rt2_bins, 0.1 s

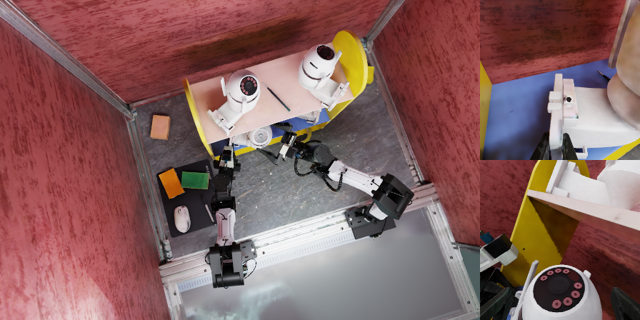R 384 62 317, 56 80 21, 70 -59 40, 90. L 415 184 188, 89 -41 -19, -41 -91 1, 9. Camera 186 209 1328, 14 -4 -99, -29 -96 0

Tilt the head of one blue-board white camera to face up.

0 128 128 128 128 128 128 2 128 128 128 128 128 128 255
